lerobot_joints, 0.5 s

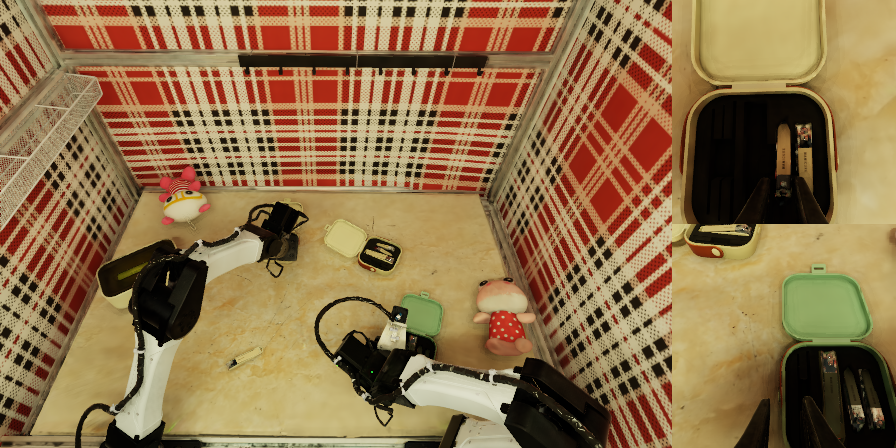R joints 56 74 29 -29 46 67, 219 -192 58, 69 -25 -68, -32 -95 1, 22. L joints -29 130 97 -25 -14 -20, 505 82 31, 55 -3 -83, -8 -100 -2, 16. Camera -121 -60 883, 64 0 -76, 0 -100 1
{"right_j1.pos": 56.4, "right_j2.pos": 73.8, "right_j3.pos": 29.3, "right_j4.pos": -29.4, "right_j5.pos": 45.8, "right_j6.pos": 67.3, "right_grip.pos": 25, "left_j1.pos": -29.1, "left_j2.pos": 130.0, "left_j3.pos": 96.6, "left_j4.pos": -24.9, "left_j5.pos": -13.9, "left_j6.pos": -20.5, "left_grip.pos": 18}

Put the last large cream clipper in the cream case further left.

{"right_j1.pos": 56.4, "right_j2.pos": 73.8, "right_j3.pos": 29.3, "right_j4.pos": -29.4, "right_j5.pos": 45.8, "right_j6.pos": 67.3, "right_grip.pos": 25, "left_j1.pos": -28.8, "left_j2.pos": 107.7, "left_j3.pos": 72.7, "left_j4.pos": -25.0, "left_j5.pos": -5.3, "left_j6.pos": -6.3, "left_grip.pos": 36}
